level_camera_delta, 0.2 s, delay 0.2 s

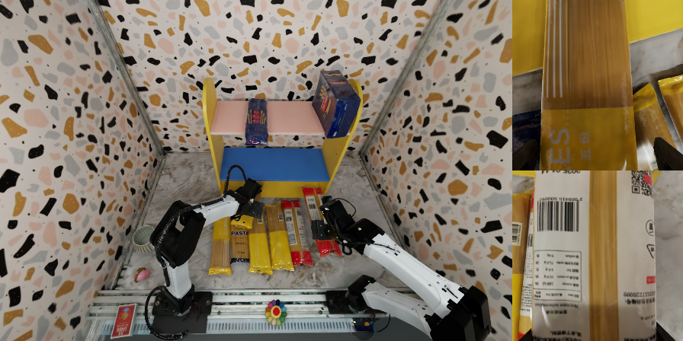R 264 756 359, -5 85 52, 100 1 8, 77. L -25 832 485, 12 89 45, 96 0 -26, 94. Camera 880, 1 76 65, 100 -1 0

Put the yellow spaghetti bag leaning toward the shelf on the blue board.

R486446512504510498460 L507517493498497501501
